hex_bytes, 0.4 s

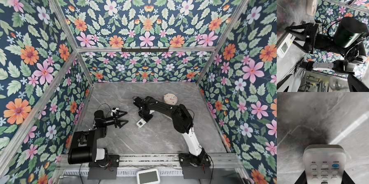R 54 861 416, 0 100 -2, 70 -2 -72, 49. L -90 740 374, 96 6 27, -1 -97 26, 88. Camera 901, 0 77 64, 100 0 0

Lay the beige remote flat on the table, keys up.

7FB7FE8CD8017FF7FFB00800800800800800800123
